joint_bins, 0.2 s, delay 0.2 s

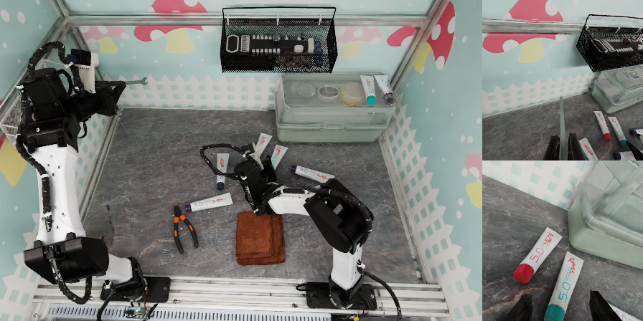R joints 46 108 55 20 49 0, 407 -69 120, 93 -12 -35, 4 -90 42, 49. L joints 16 82 98 -37 42 4, 405 314 446, 87 -41 -26, -37 -91 18, 3. Camera -167 -17 970, 56 2 -83, 3 -100 0

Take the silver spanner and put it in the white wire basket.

129 134 140 113 132 143 146 140 135 146 118 124 128 0
